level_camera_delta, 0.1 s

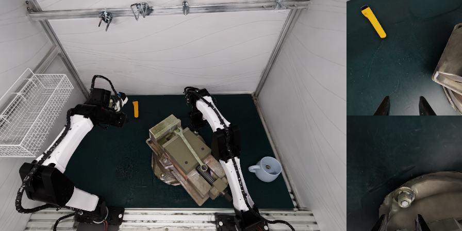R 90 796 555, 0 100 0, 31 0 -95, 35. L -270 652 514, 23 83 51, 91 0 -41, 36. Camera 870, -3 78 63, 100 4 0

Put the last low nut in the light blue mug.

R498504497498500500501 L500500500500500500501
